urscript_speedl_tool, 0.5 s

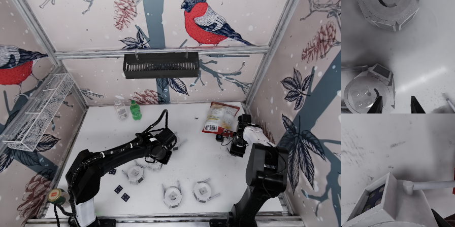R 330 835 459, 7 98 18, 34 -20 92, 78. L -62 800 392, 13 96 25, 89 0 -46, 34. Camera 895, -2 76 65, 100 3 0

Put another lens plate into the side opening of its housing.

speedl(in_tool([-0.001, -0.015, 0.002, 0.07, 0.00, 0.00]), a=5) # right
rq_move(79) # right
speedl(in_tool([-0.001, 0.000, 0.000, 0.00, 0.00, 0.00]), a=5) # left
rq_move(160) # left
